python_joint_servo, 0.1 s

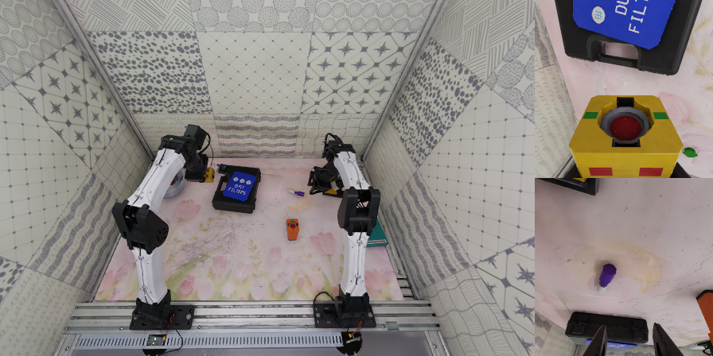R joints 0 134 127 -81 -23 87, 462 -243 102, 2 40 -92, -100 -3 -4, 41. L joints -14 120 127 -78 -8 81, 457 213 206, 34 4 -94, -94 7 -34, 52. Camera -106 -40 878, 63 -1 -78, -1 -100 1
right.servo_j([-0.003, 2.339, 2.220, -1.421, -0.404, 1.516])
right.gripper.move(0.041)
left.servo_j([-0.250, 2.086, 2.223, -1.368, -0.136, 1.405])
left.gripper.move(0.052)

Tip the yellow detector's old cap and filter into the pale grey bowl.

right.servo_j([0.009, 2.388, 2.166, -1.273, -0.478, 1.806])
right.gripper.move(0.043)
left.servo_j([-0.332, 2.004, 2.153, -1.350, -0.064, 1.366])
left.gripper.move(0.040)
